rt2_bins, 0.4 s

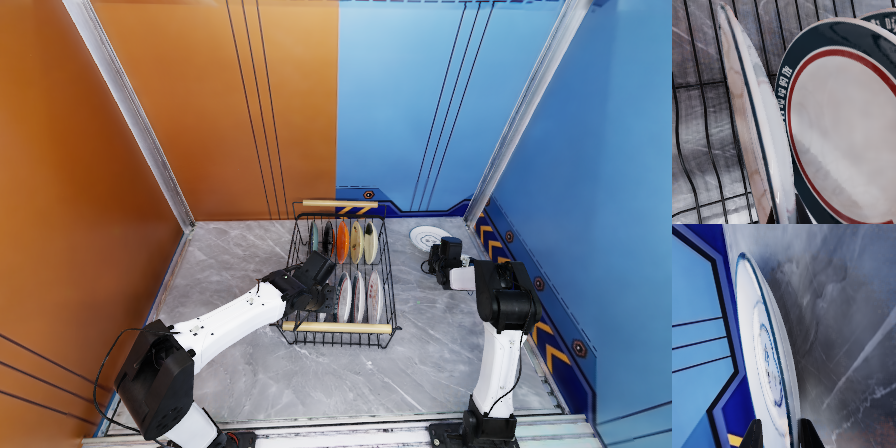R 549 -367 45, 84 -17 -52, -51 10 -86, 20. L 306 39 146, 41 -29 -87, -25 -95 20, 5. Camera -99 34 852, 70 -4 -71, -4 -100 1

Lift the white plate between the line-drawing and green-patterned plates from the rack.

0 111 131 133 128 129 127 202 129 141 131 100 131 128 254
